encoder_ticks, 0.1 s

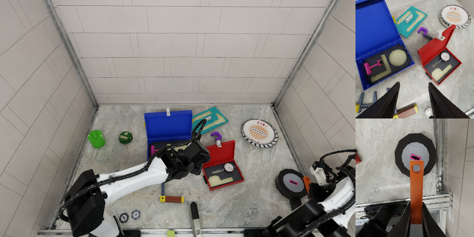R joints -61 64 55 -72 -10 -53, 118 -459 142, 21 -4 -98, -13 -99 1, 18. L joints -56 89 69 -33 -20 -26, 266 -3 171, 59 -27 -76, -41 -91 1, 57. Camera -122 66 886, 65 -1 -76, -1 -100 1
1359,2776,2668,1227,1939,1450,18,1412,3062,2827,1670,1815,1748,57

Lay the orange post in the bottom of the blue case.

1359,2774,2703,1176,1927,1452,11,1405,3050,2803,1724,1846,1830,32
